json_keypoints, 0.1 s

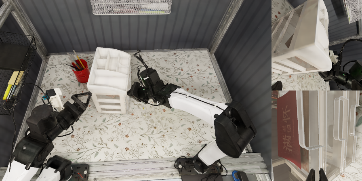R 320 4 158, 39 65 -65, -11 -67 -74, 5. L 232 183 266, 82 -49 -30, 1 -52 86, 96. Camera -94 -2 851, 53 -3 -85, -5 -100 0
{"right": {"points": [273.4, -74.0, 236.0, 321.5, 12.4, 167.0, 318.8, -4.0, 148.9]}, "left": {"points": [134.1, 242.3, 302.0, 232.4, 153.2, 315.3, 231.6, 213.2, 215.8]}}

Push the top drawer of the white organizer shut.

{"right": {"points": [276.5, -97.2, 256.2, 329.2, 4.5, 208.0, 323.6, -36.6, 158.5]}, "left": {"points": [133.9, 242.0, 301.8, 232.1, 152.8, 315.2, 231.4, 213.0, 215.6]}}
